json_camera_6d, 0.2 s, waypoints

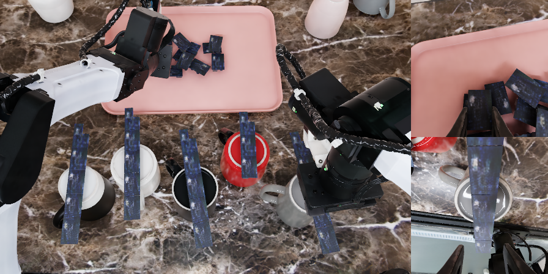R 182 102 634, 1 52 86, 99 -15 8, 47. L -112 -182 885, 6 -36 93, 99 16 0, 26. Camera 787, 2 -38 -93
{"right": {"position": [0.182, 0.102, 0.634], "rotation": [-0.167, -0.842, 0.513, 0.986, -0.149, 0.076], "gripper": 0.047}, "left": {"position": [-0.112, -0.182, 0.885], "rotation": [0.147, -0.918, -0.367, 0.987, 0.160, -0.004], "gripper": 0.026}}

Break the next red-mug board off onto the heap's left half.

{"right": {"position": [0.182, 0.103, 0.633], "rotation": [-0.168, -0.840, 0.515, 0.986, -0.151, 0.075], "gripper": 0.048}, "left": {"position": [-0.102, -0.188, 0.884], "rotation": [0.141, -0.906, -0.400, 0.984, 0.173, -0.045], "gripper": 0.000}}
